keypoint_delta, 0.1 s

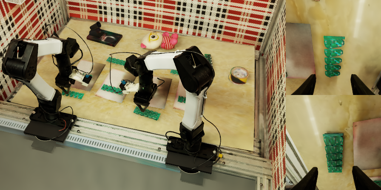R 10 1002 872, 0 100 -1, 38 1 92, 58. L -342 1014 991, -1 100 0, -24 -1 -97, 58. Camera 1068, 0 73 68, 100 0 0

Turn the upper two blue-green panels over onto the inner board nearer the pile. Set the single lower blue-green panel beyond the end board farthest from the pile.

R500501499502500495505500504 L500500500499500496501500504
